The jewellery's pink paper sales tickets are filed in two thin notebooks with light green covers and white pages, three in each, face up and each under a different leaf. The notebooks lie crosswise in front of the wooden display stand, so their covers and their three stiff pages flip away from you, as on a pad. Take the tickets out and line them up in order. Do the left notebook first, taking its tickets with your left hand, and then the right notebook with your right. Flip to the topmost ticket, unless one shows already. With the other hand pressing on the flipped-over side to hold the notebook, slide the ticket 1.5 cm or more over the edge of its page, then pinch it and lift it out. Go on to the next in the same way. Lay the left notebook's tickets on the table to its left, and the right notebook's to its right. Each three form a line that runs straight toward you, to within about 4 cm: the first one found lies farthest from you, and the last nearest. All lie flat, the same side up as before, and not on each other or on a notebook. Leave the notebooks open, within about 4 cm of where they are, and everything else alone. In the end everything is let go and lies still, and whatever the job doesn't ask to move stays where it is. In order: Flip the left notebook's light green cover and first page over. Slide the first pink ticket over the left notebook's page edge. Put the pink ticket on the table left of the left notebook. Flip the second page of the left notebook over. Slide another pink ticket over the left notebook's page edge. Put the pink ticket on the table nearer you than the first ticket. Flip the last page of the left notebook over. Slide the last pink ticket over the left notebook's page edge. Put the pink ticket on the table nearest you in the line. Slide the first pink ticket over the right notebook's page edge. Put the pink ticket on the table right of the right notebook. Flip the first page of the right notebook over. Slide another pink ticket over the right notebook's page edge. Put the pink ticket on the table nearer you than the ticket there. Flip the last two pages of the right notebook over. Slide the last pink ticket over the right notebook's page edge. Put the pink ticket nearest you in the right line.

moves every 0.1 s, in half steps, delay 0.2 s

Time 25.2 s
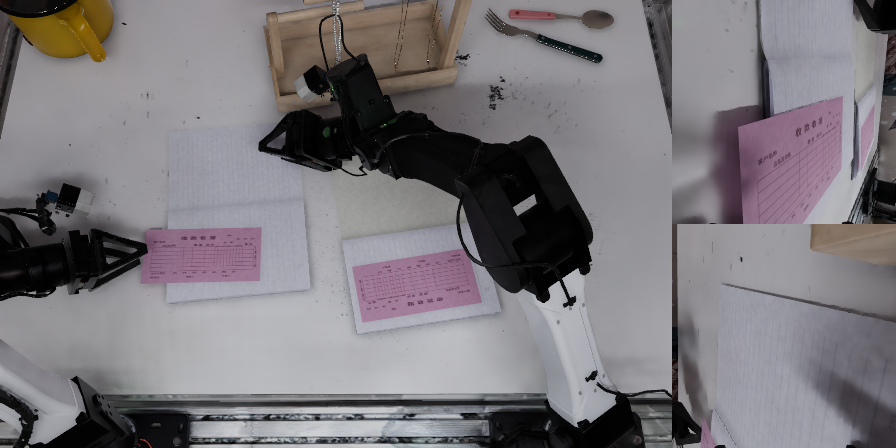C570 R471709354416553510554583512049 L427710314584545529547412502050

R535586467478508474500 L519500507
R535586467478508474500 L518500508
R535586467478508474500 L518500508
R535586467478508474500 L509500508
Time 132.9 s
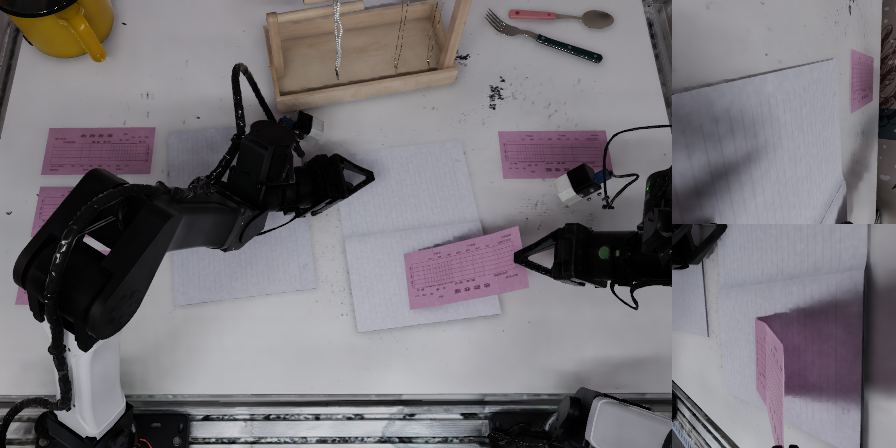C570 R557688305431569520571570504000 L508709343583547530550414495049

R592468566493506477500 L471584470473494521500
R609496575488508484500 L471584470473494521500
R619502582490508485500 L471584470473494521500
R615504575499502480500 L471584470473494521500
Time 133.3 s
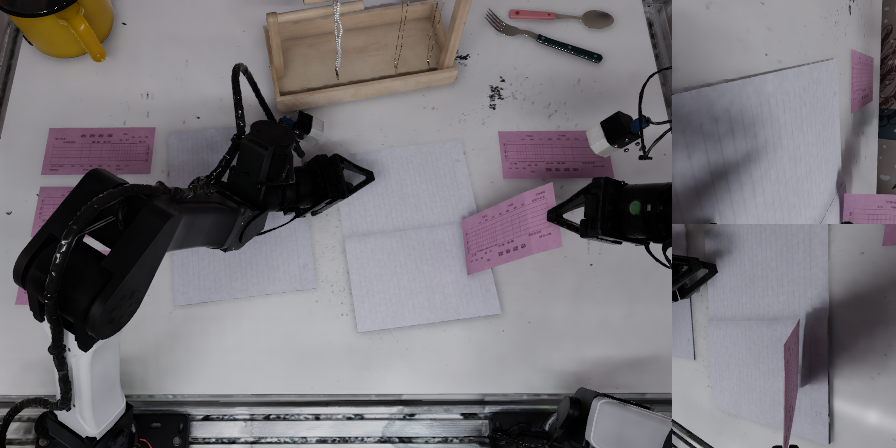C570 R567677316444579525582558503000 L508709343583547530550414495049

R613508566503498476500 L471584470473494521500
R614538544504496470500 L471584470473494521500
R621560533504496465500 L471584470473494521500
R608588518502496469500 L471584470473494521500
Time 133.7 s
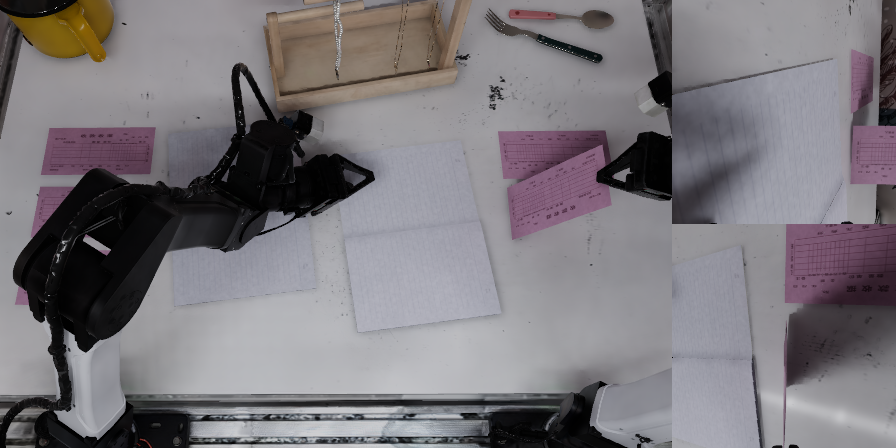C570 R587680330455585527588547499000 L508709343583547530550414495049

R595602515502498475500 L471584470473494521500
R564606503500498484500 L471584470473494521500
R540600494496500493500 L471584470473494521500
R522574494496500498500 L471584470473494521500
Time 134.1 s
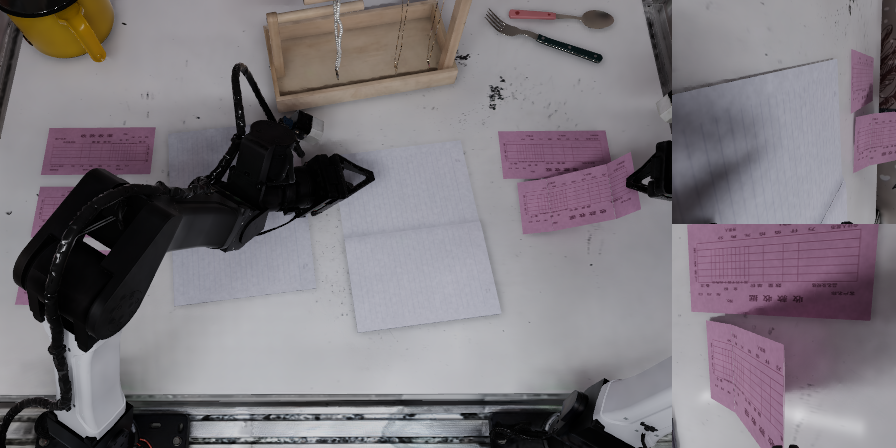C570 R600692331465590526593536499000 L508709343583547530550414495049

R516550497497500500500 L471584470473494521500
R513528500 L471584470473494521500
R510516496 L471584470473494521500
R507510496 L471584470473494521500
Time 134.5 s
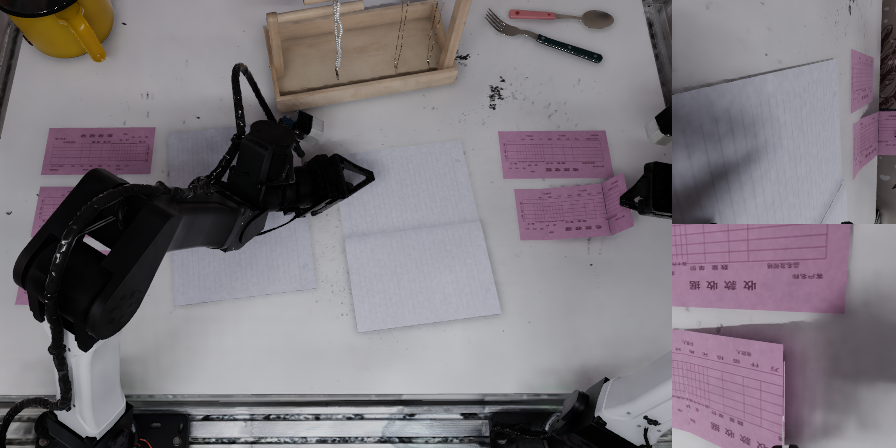C570 R602703330467592523594534499000 L508709343583547530550414495049

R506510495 L471584470473494521500
R506510495 L471584470473494521500
R505510493 L471584470473494521500
R503508495 L471584470473494521500
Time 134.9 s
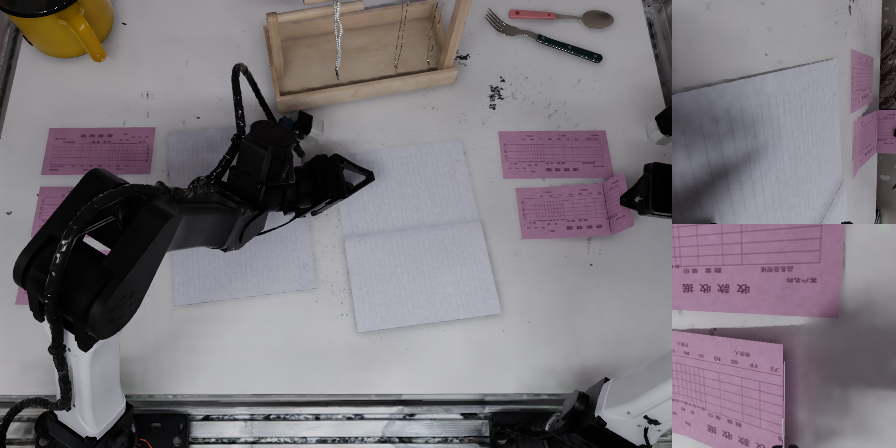C570 R603704330468592524594533499000 L508709343583547530550414495049

R500504497 L471584470473494521500
L471584470473494521500
L471584470473494521500
L471584470473494521500
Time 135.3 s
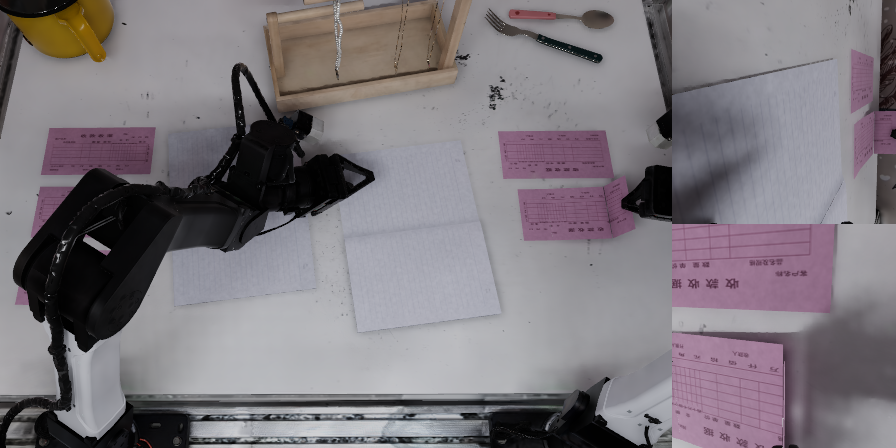C570 R604705330467592523594534498000 L508709343583547530550414495049

L471584470473494521500
R498498501500500503540 L471584470473494521500
R498498501500500503540 L471584470473494521500
R496490498498500504536 L471584470473494521500
R496482495498500504512 L471584470473494521500
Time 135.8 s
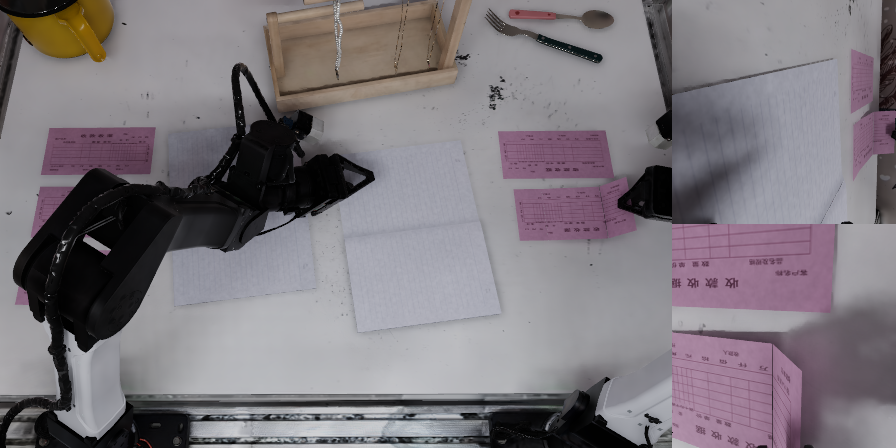C570 R604706329467592522594534498025 L508709343583547530550414495049

R492468499502500506506 L471584470473494521500
R487460503507500508500 L471584470473494521500
R461462494510500521500 L471584470473494521500
R437464485512500532500 L471584470473494521500
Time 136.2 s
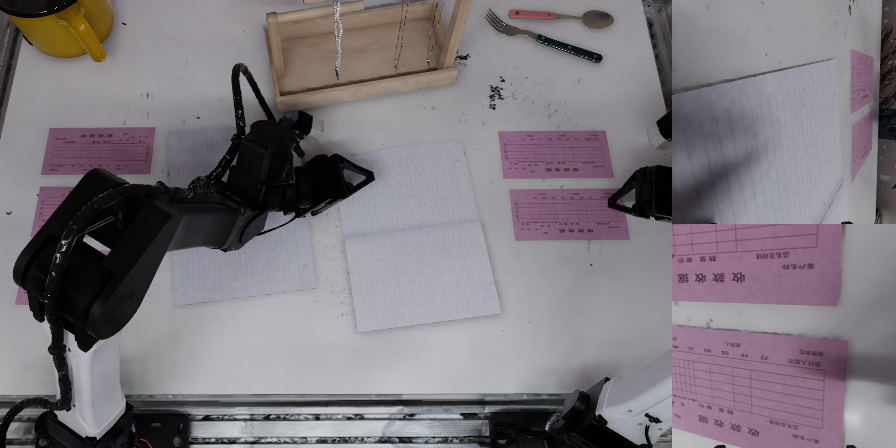C570 R602704329464591521593538497049 L508709343583547530550414495049

R404470459512500545500 L471584470473494521500
R377480434510498557500 L471584470473494521500
R366486418510498563500 L471584470473494521500
R366488415511498565500 L471584470473494521500
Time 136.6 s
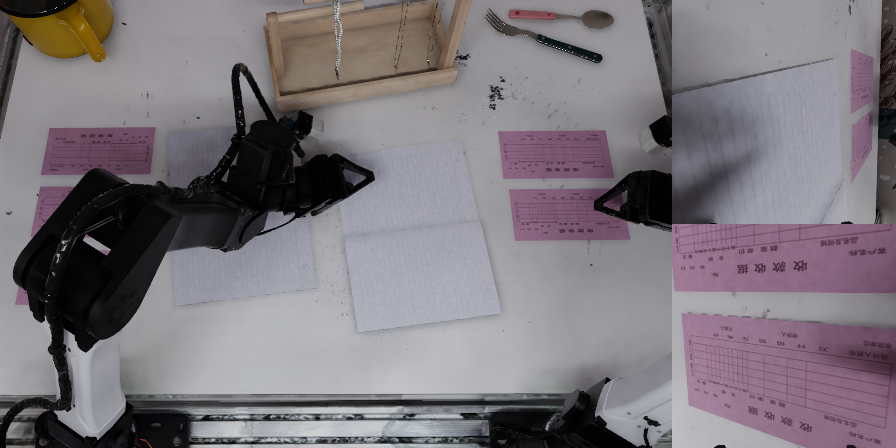C570 R591703323447582523584555498049 L508709343583547530550414495049

R376492414510500560500 L471584470473494521500
R385494419510500555500 L471584470473494521500
R407496432511502543500 L470584471473494521500
R423498445510502536500 L471584470473494521500
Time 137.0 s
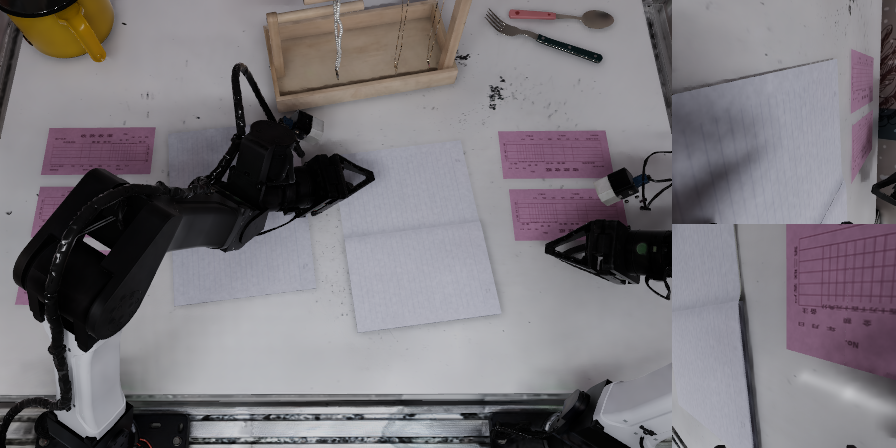C570 R571705307423561521561579496049 L508709343583547530550414495049

R442502463511496522500 L471584470473494521500
R449508475509490513500 L471584470473494521500
R459510483507486508500 L471584470473494521500
R459512483501484507500 L471584470473494521500
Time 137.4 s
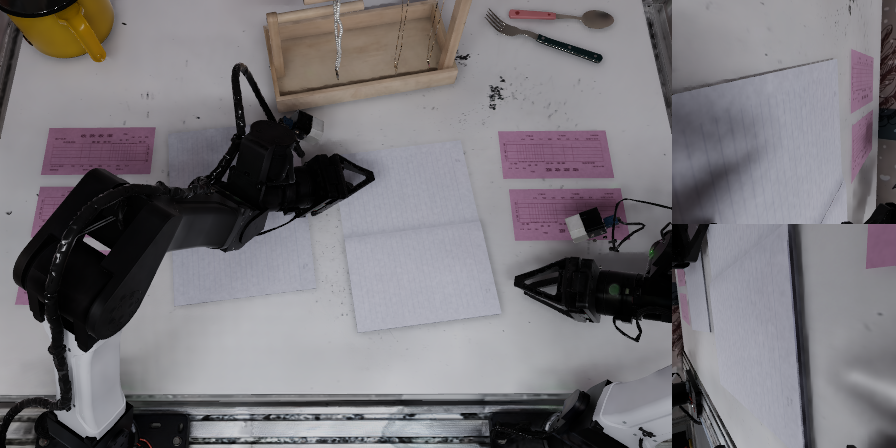C570 R561706299416549522550587496049 L508709343583547530550414495049

R473508487500490506500 L471584470473494521500
R481502490501494504500 L471584470473494521500
R488498492 L471584470473494521500
R491498492 L471584470473494521500
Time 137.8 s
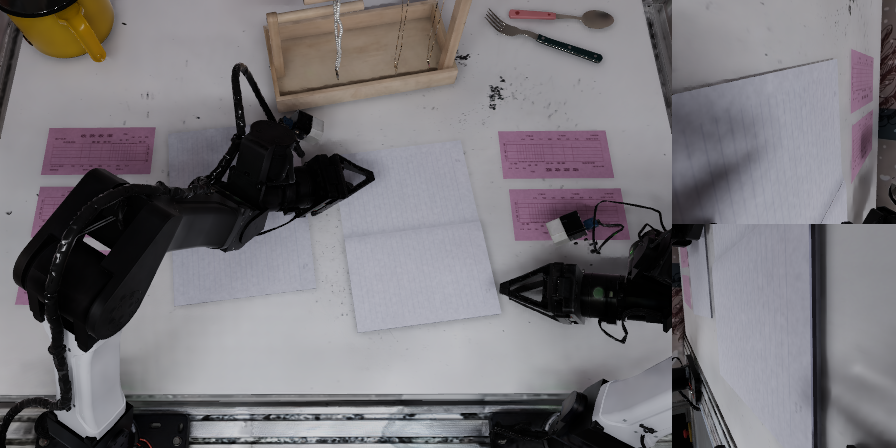C570 R557708297413547517548588500049 L508709343583547530550414495049

R489498491 L471584470473494521500
R489498491 L471584470473494521500
R491498492 L471584470473494521500
R493498495 L471584470473494521500
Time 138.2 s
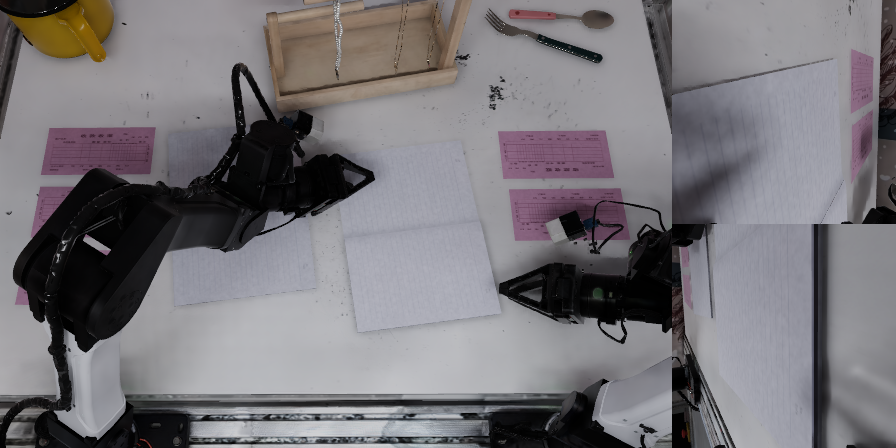C570 R557708297413547517547588501049 L508709343583547530550414495049

R497498497 L471582470473494521500
L471584470473494521500
L471584470473494521500
L471584470473494521500
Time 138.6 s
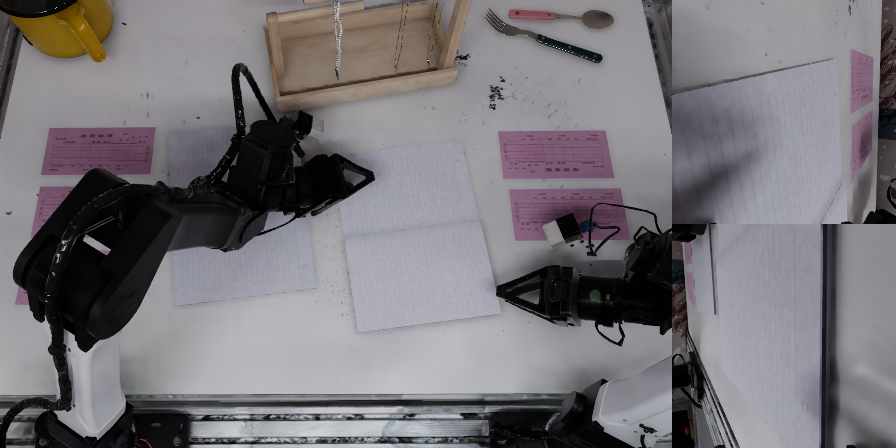C570 R556708296413546516547589501049 L508709343583547530550414495049

R495502497 L471584470473494521500
R489506494 L471584470473494521500
R485508495 L471584470473494521500
R486506499 L471584470473494521500
R491504505 L471584470473494521500
R492502507503502495500 L471584470473494521500
R494500508 L470584468473494521500
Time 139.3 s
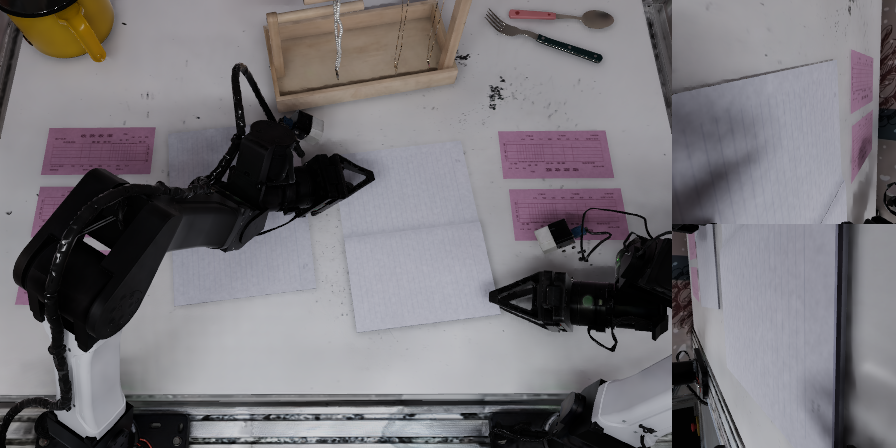C570 R553709294412544515545589500049 L508709343583546531550414495049

R495496507 L470584468472494519500
R495494507 L470584468472494519500
R495490507 L471584467472494519500
R494488505 L473584465472496519500
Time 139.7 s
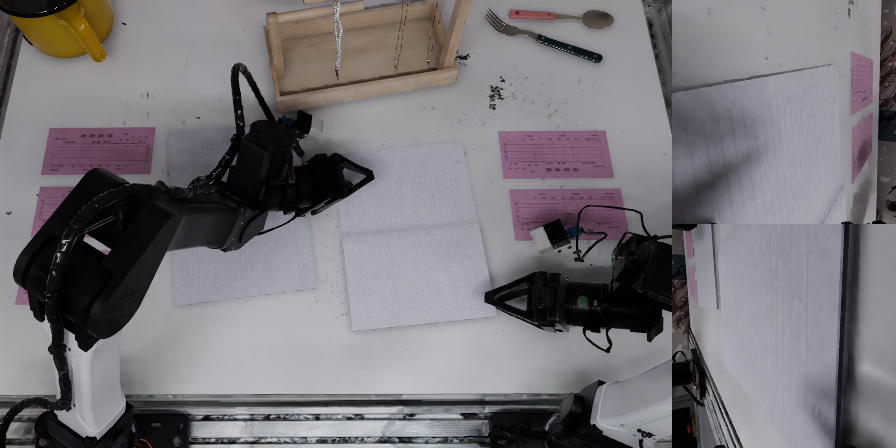C570 R551709294412545515546589501049 L507709343583546531550414495049

R494486505 L470584465470496521500
R492482507 L470586465470494521500
R491476511 L473584465472496519500
R489460518 L473584465472496519500
